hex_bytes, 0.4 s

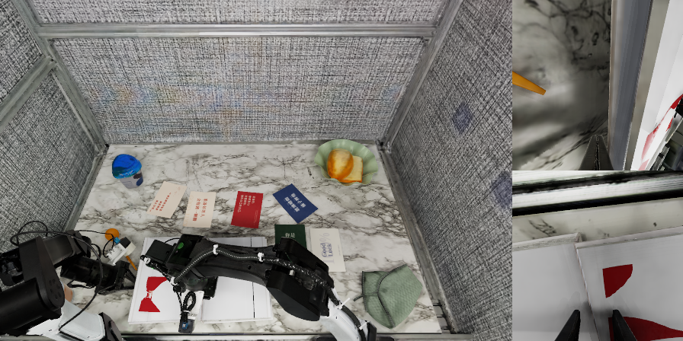R -155 831 263, -4 100 1, -99 -4 11, 30. L -342 858 289, 64 77 0, 77 -64 1, 0. Camera 888, 0 77 64, 100 0 0

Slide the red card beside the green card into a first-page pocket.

7F87FF7FF800800800AD48017FF7FA7FD8097F8FFF
